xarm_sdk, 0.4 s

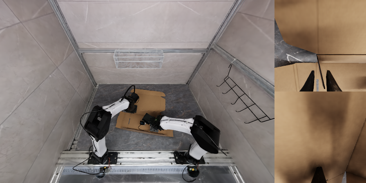R 237 -83 15, 37 -11 -92, 91 -14 38, 0. L 347 114 54, 22 -3 -98, -17 -99 -1, 20. Camera -51 66 801, 65 -1 -76, 0 -100 0
right.set_servo_cartesian([236.5, -82.7, 15.2, 157.5, 2.6, 80.5])
right.set_gripper_position(0)
left.set_servo_cartesian([347.0, 113.6, 54.0, -179.6, -12.8, -9.9])
left.set_gripper_position(185)

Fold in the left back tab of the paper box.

right.set_servo_cartesian([232.9, -76.0, 1.5, 159.3, 0.9, 80.1])
left.set_servo_cartesian([343.5, 120.6, 55.1, -179.2, -11.6, -9.5])
left.set_gripper_position(0)
